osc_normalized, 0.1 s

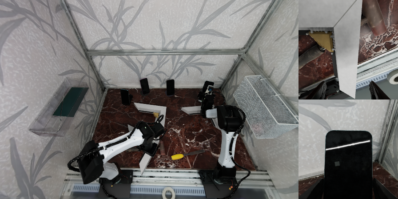R 600 -373 119, 94 -34 -6, -34 -94 -1, 71. L 121 110 115, -10 -2 -99, -48 -87 7, 67. Camera -89 80 892, 62 3 -79, 1 -100 -3

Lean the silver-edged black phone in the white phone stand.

[0.001, -0.003, 0.004, 0.000, 0.000, 0.000, -0.28, 0.000, 0.000, 0.000, 0.000, 0.000, 0.000, -0.44]
